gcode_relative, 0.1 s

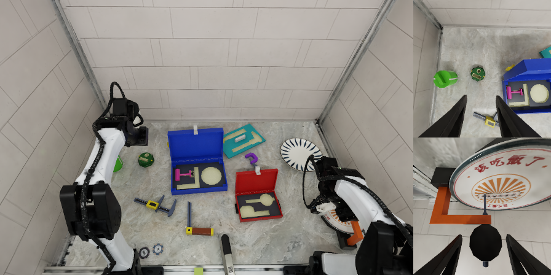R 189 -455 137, -9 -72 -68, 100 -9 -4, 72. L 440 322 220, 53 1 -85, 2 -100 0, 49. Camera -122 66 886, 65 -1 -76, -1 -100 1

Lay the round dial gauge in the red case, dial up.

T1 G91 G1 X0.0 Y0.0 Z0.0 A0.0 B0.0 C0.0 S42.8
T2 G91 G1 X0.0 Y0.0 Z0.0 A0.0 B0.0 C0.0 S50.1
